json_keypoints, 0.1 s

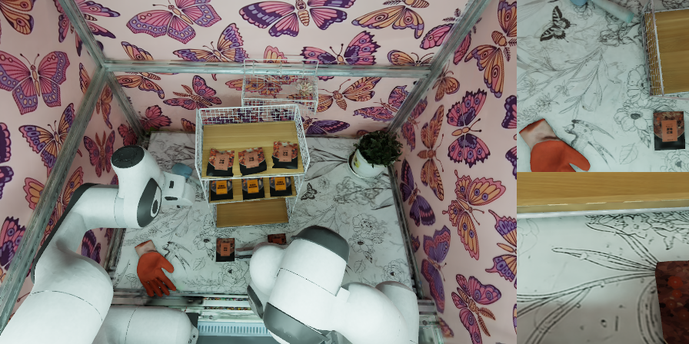R 285 5 18, 40 11 -91, 12 -99 -7, 78. L 338 302 318, 2 0 -100, -1 -100 0, 78. Camera 0 20 1133, 49 0 -87, 2 -100 1
{"right": {"points": [237.0, -7.9, 127.2, 279.1, 53.7, 21.2, 290.6, -43.4, 14.7]}, "left": {"points": [335.3, 302.2, 438.1, 337.6, 252.7, 318.4, 338.5, 350.7, 318.0]}}

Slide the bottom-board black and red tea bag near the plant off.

{"right": {"points": [218.3, -19.7, 144.4, 254.0, 41.2, 35.7, 269.0, -55.6, 30.7]}}
